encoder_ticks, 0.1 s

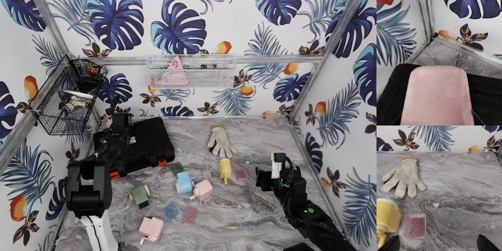R joints 16 45 27 -9 14 7, 298 -263 178, 89 0 -45, 0 -100 0, 80. L joints 0 112 82 -6 -27 -16, 540 390 153, 70 47 -54, 53 -85 -5, 54. Camera -96 56 872, 67 -1 -74, -2 -100 0
2232,2562,2360,1946,2209,2126,80,2048,3328,2976,1983,1740,1869,54

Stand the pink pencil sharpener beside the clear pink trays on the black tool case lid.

2232,2562,2360,1946,2209,2126,80,2050,3344,2973,2038,1768,1874,13
